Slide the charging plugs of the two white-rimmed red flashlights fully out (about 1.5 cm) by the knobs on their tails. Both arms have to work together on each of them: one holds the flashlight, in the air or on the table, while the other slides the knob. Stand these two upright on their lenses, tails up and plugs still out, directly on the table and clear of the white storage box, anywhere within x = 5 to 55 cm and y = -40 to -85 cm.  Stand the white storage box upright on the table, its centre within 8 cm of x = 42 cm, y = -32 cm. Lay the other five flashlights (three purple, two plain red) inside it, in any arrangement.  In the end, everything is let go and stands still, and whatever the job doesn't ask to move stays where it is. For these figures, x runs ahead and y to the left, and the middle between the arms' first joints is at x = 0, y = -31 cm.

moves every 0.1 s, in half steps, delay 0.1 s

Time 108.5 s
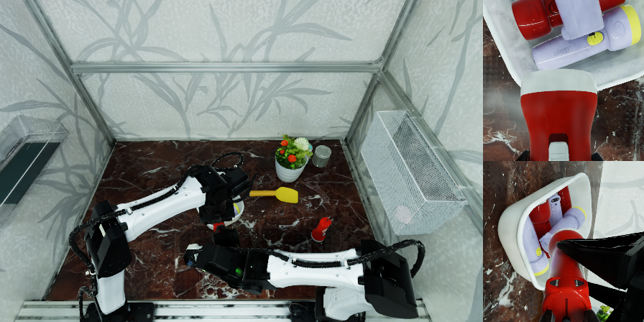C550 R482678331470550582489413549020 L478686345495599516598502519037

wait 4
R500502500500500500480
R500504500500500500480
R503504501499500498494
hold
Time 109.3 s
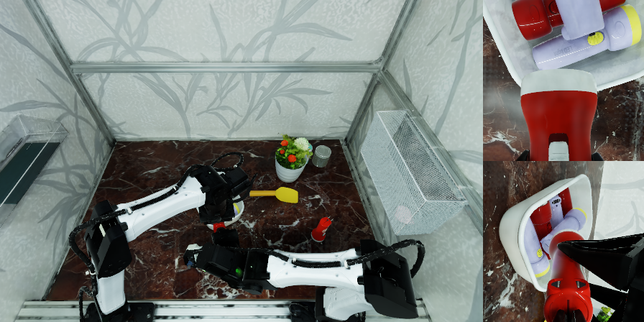C550 R482678331470550581489414549005 L478687345495599516598502519037

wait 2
R496500498
R489498493
R477496489500500500496
R465494484
R469494484 L503500498
R466492483498496501496 L508500498
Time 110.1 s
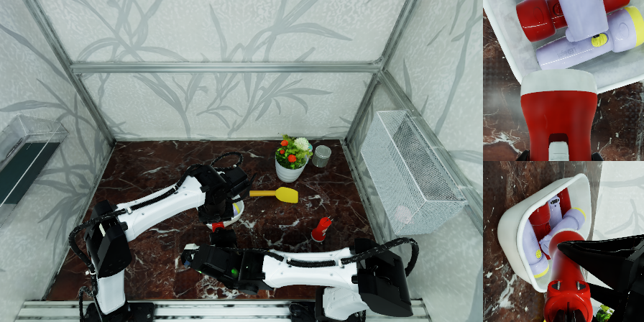C550 R480678331472549582490413549005 L477687345494599516598503519037

R466492483498494501496 L511500498
R463492482499494503496 L511500498
R468492482499492503496 L511500498
R468492482499492503496 L511500498
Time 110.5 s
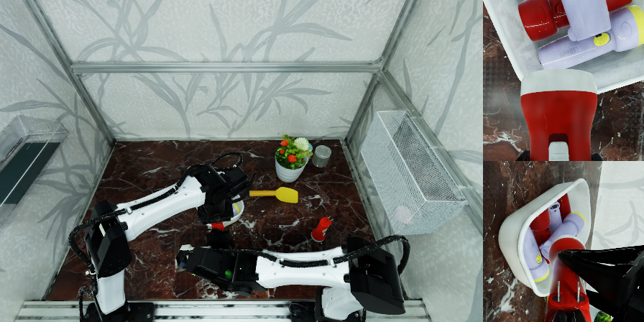C550 R478678331472549583490413548005 L477687345493599515598504518037

R465490481498492504496 L511500498
R460490480498492504496 L509500499
R459490478498492504496 L509500499
R457490479496490505496 L512500500
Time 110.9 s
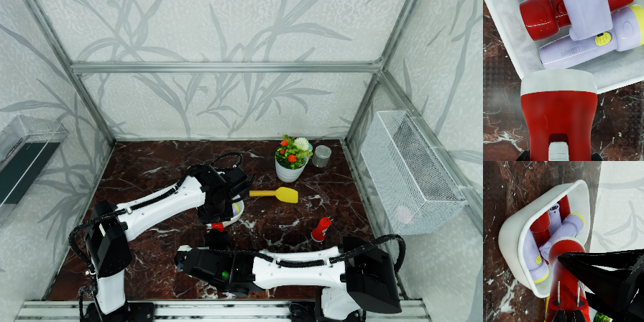C550 R477678330473549583490413548005 L477687345493599515598504519037

R460490480496490505496 L514500501501500495490
R462490481495488508496 L517498501502500492490
R462490481495488508496 L517500501502500492490
R462490481495488508496 L517500501502500492490
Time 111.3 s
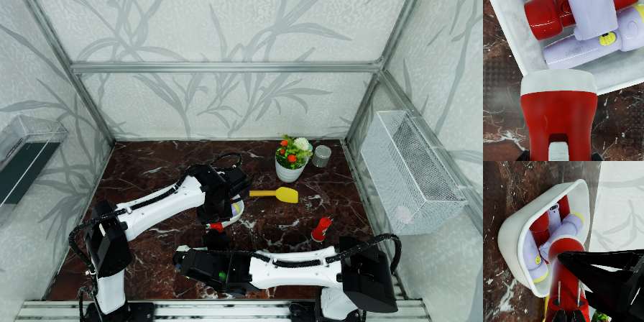C550 R476678330475549584489413548005 L476687344492599515598505519037

R462490481495488508496 L517500501501500495490
R462488481495488508496 L516498500500500493490
R462488481495488508496 L517498501502500492490
R462488481495488508496 L519498500502500492490
R481488484495488508496 L519498500502500492490
R497490488495488508496 L517498501502500492490
R508490490495488508515 L517498501502500492490
R514490489495488508515 L517498501503502493490
R510488489495490508512 L508498505
R505480492498494508500 L496498505
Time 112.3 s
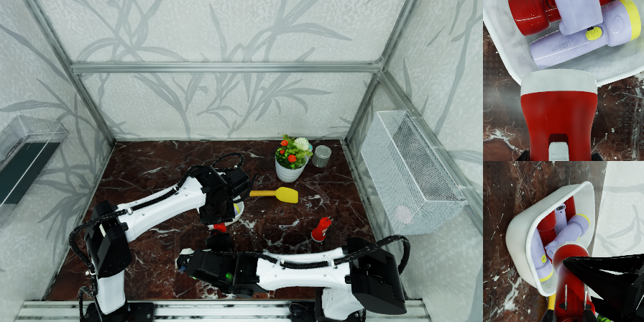C550 R478679329471551581487414549018 L479687344496599515598501518037

R504470484500496507500 L490498506
R503464475501498506500 L487498506
R507454461502498508500 L502498499496496500490
R509446450502500508500 L513498494491492496490
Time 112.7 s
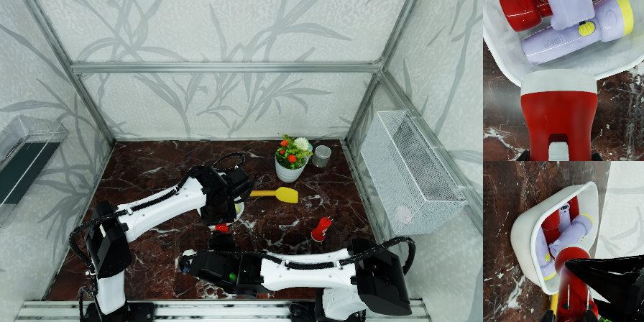C550 R480679327470552580486415550019 L480687343498599513598500518037

R513432433502500508500 L533498489484488489490
R513422422501500509500 L550504490481484484490
R515434440502502508500 L543514497484486489490
R522430451506506510500 L545526482475486490490
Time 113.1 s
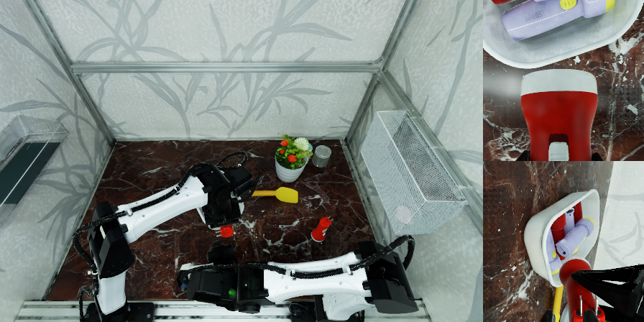C550 R480675317468553578483416551019 L486684339506600506598493521037

R528428454506508510500 L553528472468484489490
R523424453507508512500 L566528462461482486490
R519424458507506512500 L572528456457480484490
R518442480508508509500 L570532453455480483490
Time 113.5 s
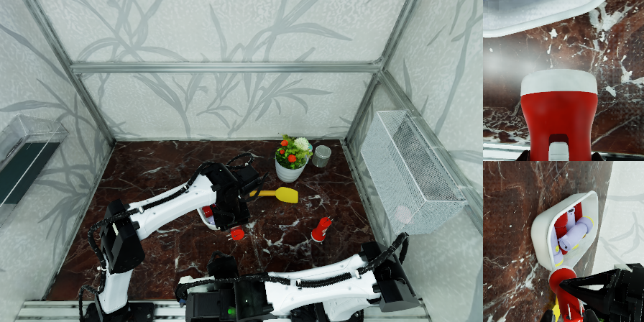C550 R481670308467554578484416552019 L495686335514599493595489529037

R516458492509508506500 L567534452453480484490
R512466500509506506500 L570534453451480485490
R504466500508502509500 L572534453451480485490
R499462498508502509500 L572536453451482485490
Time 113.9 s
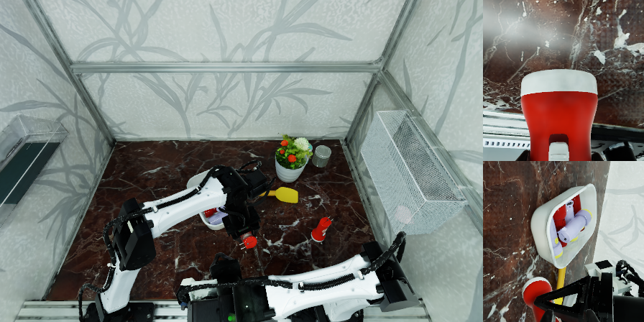C550 R484668307470554579485416552019 L503688328522594476592488538037

R498462497508500509500 L572536453451482488490
R497464499506500510500 L571538454451482488490
R498476501504500507500 L569540456449482489490
R501484502 L560546461452484490490
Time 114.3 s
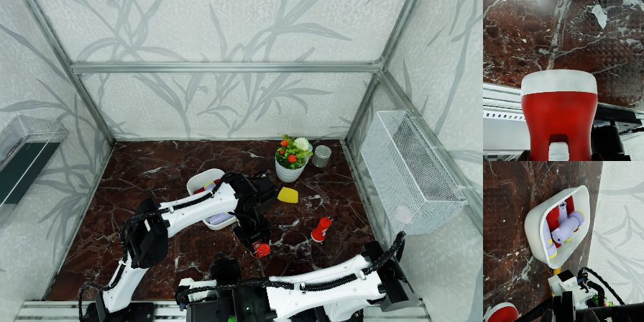C550 R483665307469551580487414550019 L514693320531584456587493548037

R502488499 L552552466455486492490
R502492499 L535546476469490495490
L519552486476492498490
L511554491484494500490
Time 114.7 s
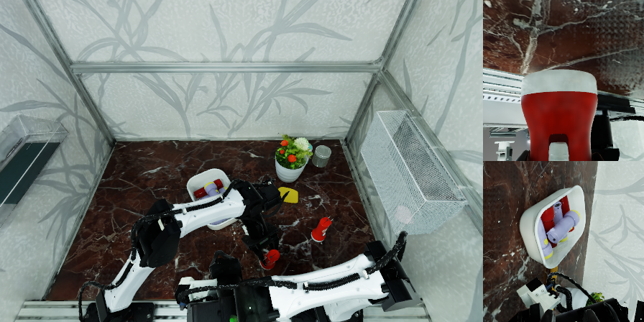C550 R484663307468549581489413549019 L520697315538574445584497554037

L507556496487496501490
L504560500489498502490
L503556501490498504490
L502554499490498504490
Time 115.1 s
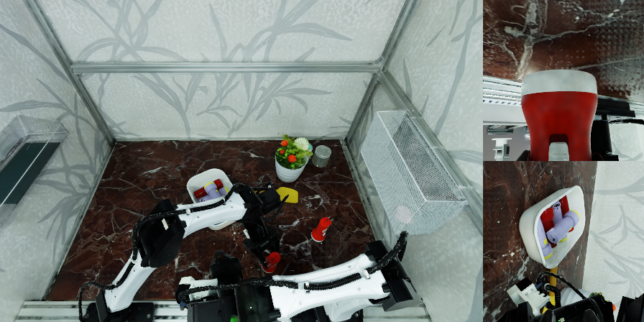C550 R484663307468549581489413549019 L521701314539572443584497555037

L499546498490498504490
L498544497490498504490
L496546498490498504490
L496544498491498505490
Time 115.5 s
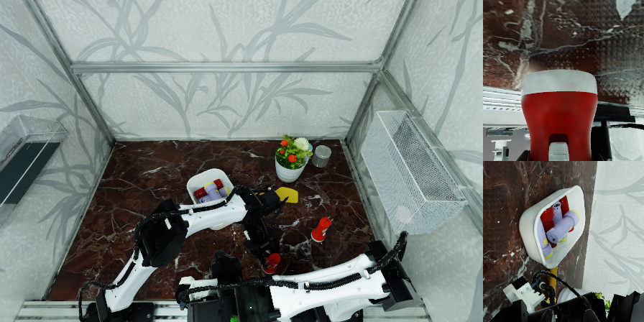C550 R484663307468549581489413549019 L522704314540572443584497555037

L496546498491498505490
L496544498491498505490
L496542498491498505490
L496540498490498506490
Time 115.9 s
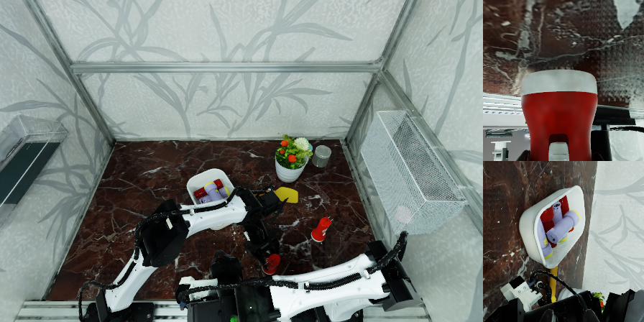C550 R484663307468549581489413549019 L522705314540572443584497555037

L496536498490498506490
L493534497490498506490
L496532498491498505490
L496530498491498505490
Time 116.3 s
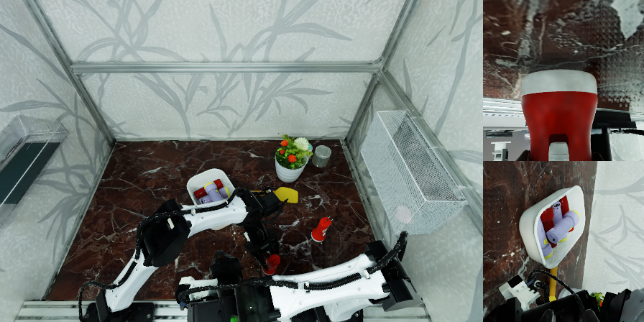C550 R484663307468549581489413549019 L522707314540572443584497555037

L495528499493498504490
L493524500496498505490
L491522501499500505490
L491522501500500507490
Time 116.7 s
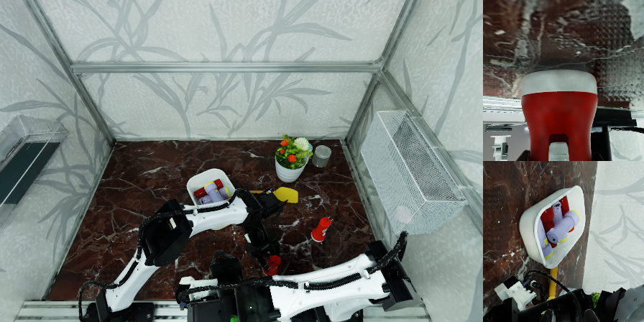C550 R484663307468550581489413549019 L523707313541569440583498555037

L491522501502500508490
L490522504502500508490
L490520504504500507490
L490520504505500509490
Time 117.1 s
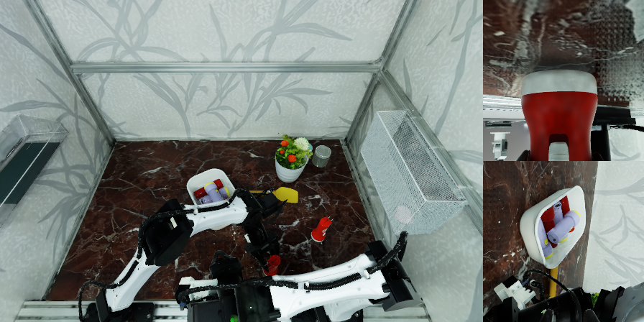C550 R484663307468550581489414549019 L523707313542568439583499556037

L492520502504500507490
L492520502504500507490
L492520502504500507519
L490520504504500507519
L492520502504500507517
hold
L504482502
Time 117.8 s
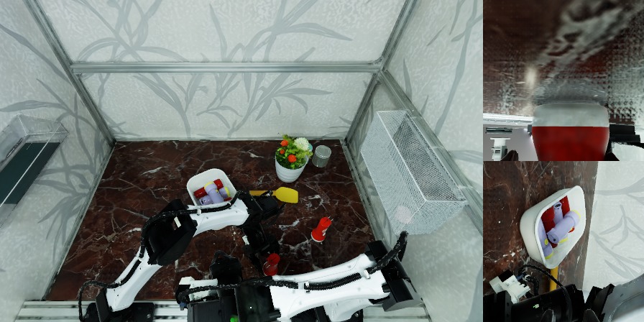C550 R484663307468550581489414549019 L521712313538570440583503556055

L504482502
L504484502
L504484502
L499474510
L496466516
L485450530
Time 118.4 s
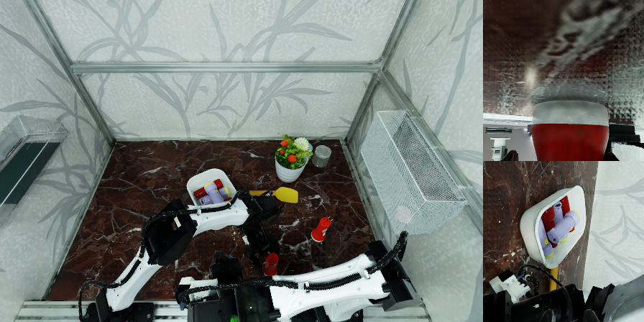C550 R484663307468550581489414549019 L521712313538570440583503556055

L479432539
L472410557503500493500
L464396567503502493500
L464402557501502495500
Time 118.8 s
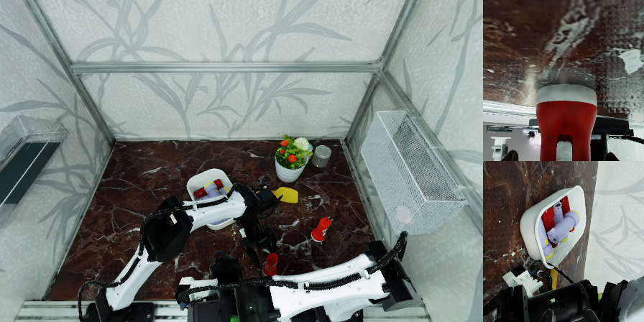C550 R484663307468550581489414549019 L518706320538571441583503556055

L464414541500504496500
L471442513496506498500
L480460498495506499500
L490468495496504498500
